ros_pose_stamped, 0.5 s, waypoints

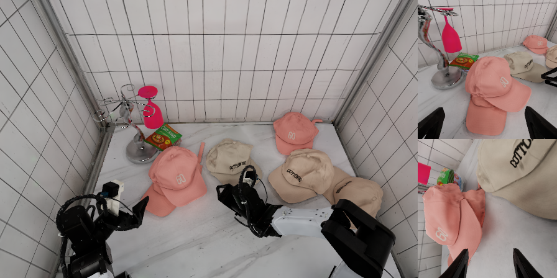R 328 4 86, 70 46 -55, -13 -67 -73, 52. L 249 292 226, 88 -39 -25, -40 -91 1, 91. Camera -96 61 903, 64 0 -77, -1 -100 0
right_pose: {position: {x: 0.3276, y: 0.0039, z: 0.0861}, orientation: {x: -0.855, y: 0.209, z: -0.324, w: 0.348}}
right_gripper: {position: 0.0517}
left_pose: {position: {x: 0.2491, y: 0.2923, z: 0.2256}, orientation: {x: 0.775, y: -0.160, z: 0.598, w: 0.130}}
left_gripper: {position: 0.0914}

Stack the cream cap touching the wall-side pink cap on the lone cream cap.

right_pose: {position: {x: 0.3068, y: -0.0959, z: 0.0761}, orientation: {x: -0.920, y: -0.026, z: -0.385, w: -0.071}}
right_gripper: {position: 0.0514}
left_pose: {position: {x: 0.2491, y: 0.2928, z: 0.2246}, orientation: {x: 0.774, y: -0.163, z: 0.597, w: 0.132}}
left_gripper: {position: 0.0911}
